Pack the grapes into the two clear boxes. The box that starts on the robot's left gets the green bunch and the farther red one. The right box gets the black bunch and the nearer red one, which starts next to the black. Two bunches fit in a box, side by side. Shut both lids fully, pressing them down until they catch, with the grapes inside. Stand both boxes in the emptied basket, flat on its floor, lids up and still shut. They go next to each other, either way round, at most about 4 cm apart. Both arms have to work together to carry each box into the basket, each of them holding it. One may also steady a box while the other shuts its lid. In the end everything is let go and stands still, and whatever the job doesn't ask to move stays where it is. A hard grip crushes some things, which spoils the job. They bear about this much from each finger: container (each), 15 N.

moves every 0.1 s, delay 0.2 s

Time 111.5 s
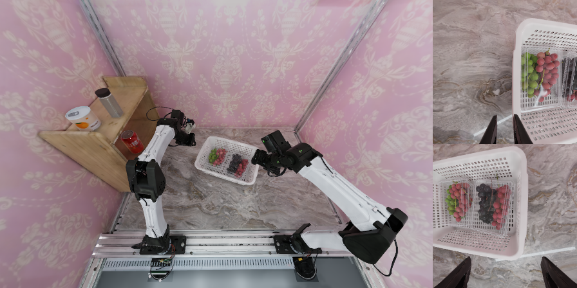C550 R549643339484588545589532468079 L465661379535588532591475467019

R500507498497501498500 L503513489493501498495
R499505499 L503511492494501498495
R499504500 L502508495496501499495
R500504501 L501503498498500499495
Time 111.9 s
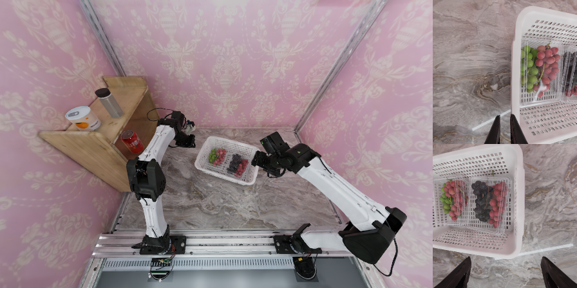C550 R549645338486589543589530466079 L465663377536589527591473468012

R500503502 L500500500500500500495
hold
hold
hold
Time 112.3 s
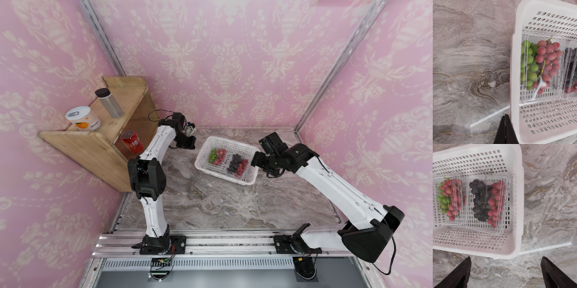C550 R549646338487590541589529465079 L465665375537590524590471469000

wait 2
L501514501
L502528501
L502525501
L504522506505500500500
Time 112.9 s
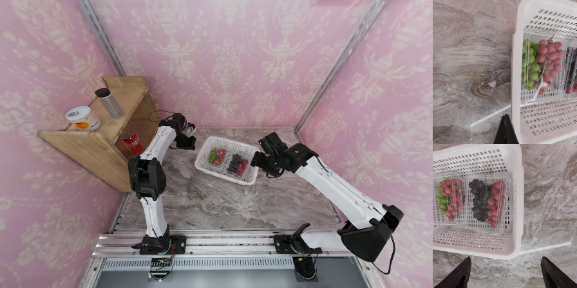C550 R549646338487590541589529465079 L465670374537591521591470469000

L505522511507500499500
L505520509506500499500
L512510506506500499500
L520500506507500499500
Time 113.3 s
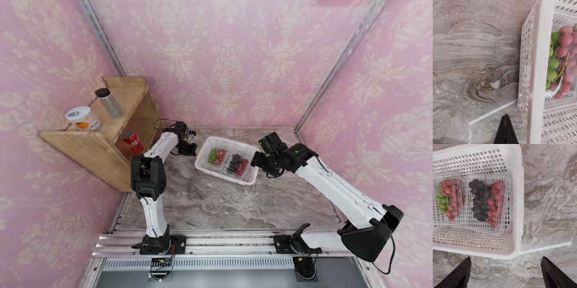C550 R549646338487590541589529465079 L465680373536591519591470470000

L525497502505500500500
L526492500505499500500
L523489500505498500500
L521488499505498500500
